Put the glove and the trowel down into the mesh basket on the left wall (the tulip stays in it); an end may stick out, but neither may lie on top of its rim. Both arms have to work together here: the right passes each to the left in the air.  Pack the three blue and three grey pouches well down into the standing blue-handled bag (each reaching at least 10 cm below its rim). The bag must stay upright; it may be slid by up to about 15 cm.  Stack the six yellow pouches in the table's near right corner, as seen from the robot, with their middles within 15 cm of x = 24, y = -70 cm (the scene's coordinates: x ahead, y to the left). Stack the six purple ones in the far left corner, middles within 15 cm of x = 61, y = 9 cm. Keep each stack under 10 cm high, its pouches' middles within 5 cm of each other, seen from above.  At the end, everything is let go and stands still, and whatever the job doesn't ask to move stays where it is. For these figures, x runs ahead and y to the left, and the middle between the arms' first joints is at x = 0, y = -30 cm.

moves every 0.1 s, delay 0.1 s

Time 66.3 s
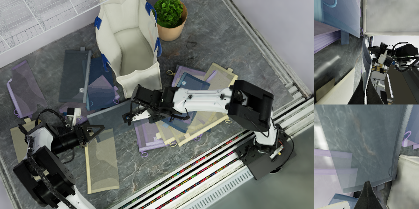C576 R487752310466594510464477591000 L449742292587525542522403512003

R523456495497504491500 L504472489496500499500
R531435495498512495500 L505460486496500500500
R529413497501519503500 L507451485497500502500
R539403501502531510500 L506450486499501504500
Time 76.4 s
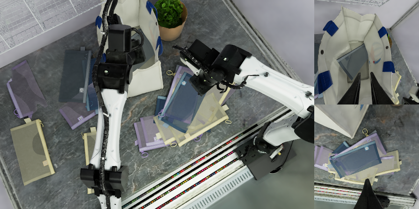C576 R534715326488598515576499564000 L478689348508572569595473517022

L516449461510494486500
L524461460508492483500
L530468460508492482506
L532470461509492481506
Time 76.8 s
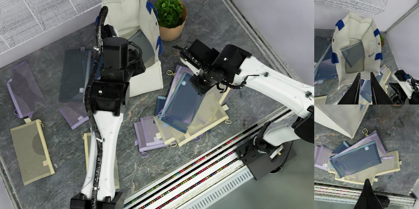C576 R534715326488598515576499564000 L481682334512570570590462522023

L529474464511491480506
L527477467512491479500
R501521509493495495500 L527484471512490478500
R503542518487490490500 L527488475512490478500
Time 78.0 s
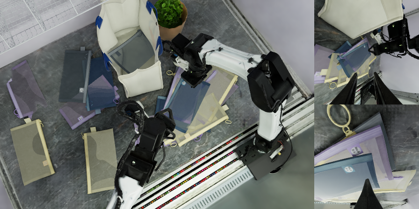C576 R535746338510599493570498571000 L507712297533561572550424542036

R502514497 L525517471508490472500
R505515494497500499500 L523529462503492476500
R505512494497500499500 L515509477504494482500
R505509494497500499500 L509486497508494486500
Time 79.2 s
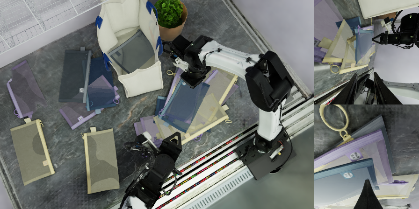C576 R535749338508599494570499571000 L516727282541550576523413544036

R505507495497499498500 L501498500
R505507495497500498500
R505507495497500498500
R505506495498500497500
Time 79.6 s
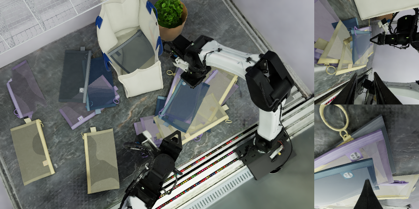C576 R535749338508599493570499571000 L516726283541548578522412543036

R505506495498499497500
R505506495498499497500
R505507495498499497500 L507504507502502499500
R505506495498500497500 L513506515504503497500
R505506495498500497500 L517514520504504498500
R505506495498500497500 L517519521503504498500
R505507495498500497500 L512520515503504499500
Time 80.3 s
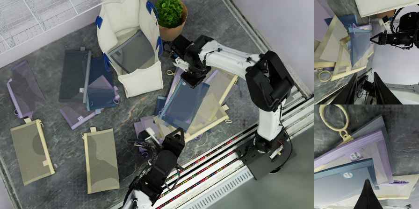C576 R535749338508599493570500571000 L519729286542547577522412542036

R505506495498499497500 L506520510504503499500
R505506495498499497500 L500528503501502501500
R505506495498499497500 L496538497498501503500
R505506495498500497500 L494534494497501504500
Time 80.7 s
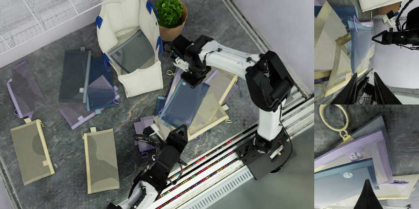C576 R535749338508599493570500571000 L522736290544546577521411541036

R505506495498500497500 L493524494497501503500
R505506495498499497500 L496512499
R505506495498499497500 L499509503
R505506495498500497500 L500511505
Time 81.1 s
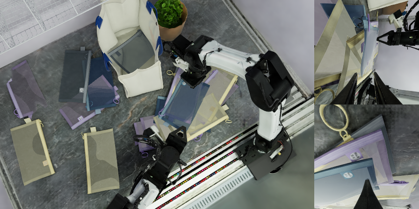C576 R535749338508599493570500571000 L522740289543548577522412542036

R505506495498499497500 L501511508
R505506495498499497500 L502510509
R505506495498500497500 L502510509499501502500
R505506495498499497500 L500512504498502503500
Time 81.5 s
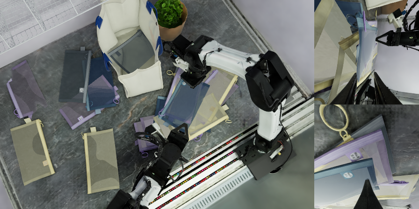C576 R535749338508599493570500571000 L524740292543547577521412542036

R505506495498499497500 L498513501498502503500
R505506495498499497500 L496507498496502504500
R505506495498499497500 L495503497495501505500
R505506495498500497500 L500494506498501503500
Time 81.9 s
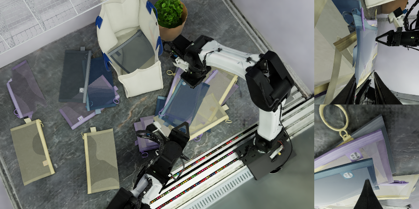C576 R535749338508599493570499571000 L524740293543548576522412542036

R505506495498500497500 L505484516502501500500
R505506495498499497500 L507480519509501496495
R504506494497499498500 L507474520516501492495
R504506493497499498500 L503486516515500493492
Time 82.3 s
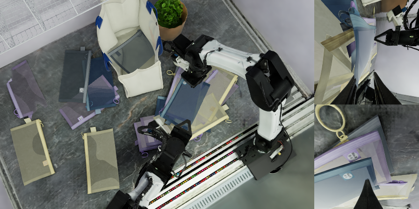C576 R536749339508599494571499571000 L526737295544547576522412542034

R503507493497499498500 L500498511512500495492
R503507492497499498500 L498501507508500497492
R503507492497499498500 L496499504506500498492
R503507492497499498500 L496497503505500499492
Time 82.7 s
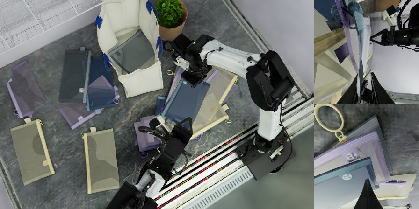C576 R536749339508599494571499570000 L528737298546540579518408535023

R503507492497499498500 L496497503505500499492
R503507492497499498500 L495499503504500500492
R503507492497499498500 L495500502504500500493
R502508491497499498500 L496501502503500500495
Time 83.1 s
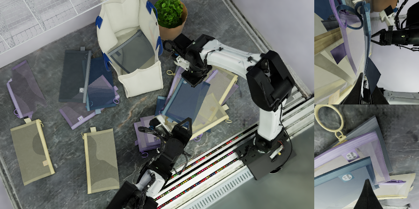C576 R536749340508600494571499570000 L528736298547538580518407533011

R502508491496499498500 L496500502502500500495
R503508491496499498500 L498499502501500500495
R503508491496499498500 L499499501
R503508491496499498500
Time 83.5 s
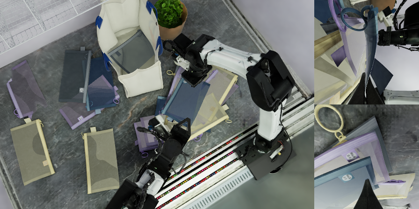C576 R536749340508600494571498570000 L527736298547535581517406531002

R502508491496499498500 L499501500
R502508491496499498500 L499502500
R506501487494499496500 L499498501500499500506
R510494484492499494500 L499495501501499500500
R509474484492499494500 L499477501507499496500
R508455485493499494500 L499459502513499493500
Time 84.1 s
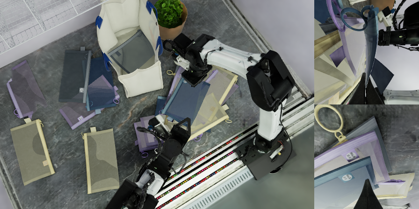C576 R536748340509599494571498570000 L527735298547535581517406530002

R505441498500500500500 L499450501515499492500
R499435515509502508500 L500445499516500491500
R506433531520506516500 L502454499513500492500
R513430544528509523500 L503464499510501493500
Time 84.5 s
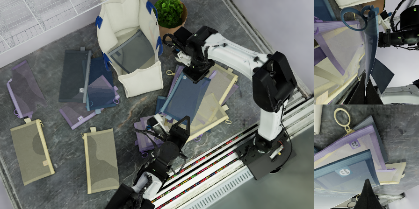C576 R537737340509599492572499570000 L526728299548526584513403522002

R521431550532511525500 L504475499507501495500
R523433549533511525500 L503487498503501498500
R527439542530511522500 L503493497
R530443535528512520500 L503495497
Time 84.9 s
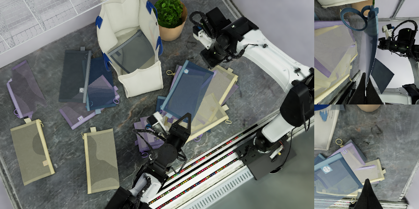C576 R547720352489598518582499558000 L526721300548517586508401515002

R519456524521508514500 L503497497
R505466515515503510500 L503500497
R493476510511499506500 L502503497
R492481507508498505500 L501504498
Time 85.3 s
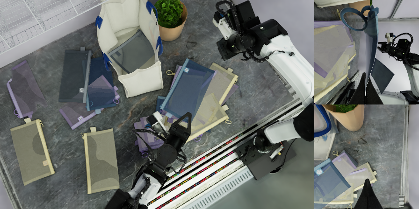C576 R555713358482592533587500549000 L526719299548515586507401513002

R494481506508498504500 L501504498
R494481506507498504500 L501503499
R495482505507499504500 L501502499
R496484503506499503500 L501501499
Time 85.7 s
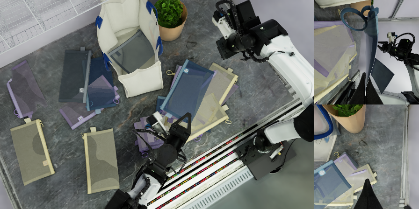C576 R554712359480591535587500549000 L526720299548517586508401515002

R497487503504500502500
R498492502
R499497502
hold
